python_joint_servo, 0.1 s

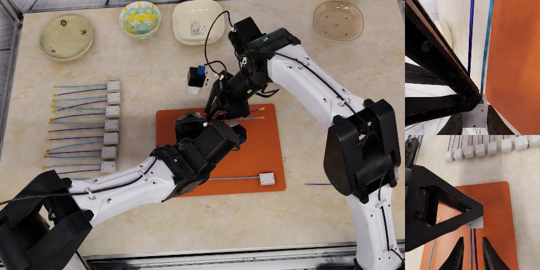R joints 29 133 114 -67 -44 -59, 356 26 103, -26 64 -72, 96 10 -26, 24. L joints -50 100 54 -8 -44 47, 343 70 91, 82 9 -57, -56 -5 -82, 24. Camera 6 12 853, 37 4 -93, 1 -100 -4
right.servo_j([0.510, 2.314, 1.992, -1.165, -0.767, -1.029])
right.gripper.move(0.024)
left.servo_j([-0.874, 1.753, 0.941, -0.144, -0.761, 0.818])
left.gripper.move(0.024)

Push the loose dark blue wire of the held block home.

right.gripper.move(0.021)
left.gripper.move(0.000)
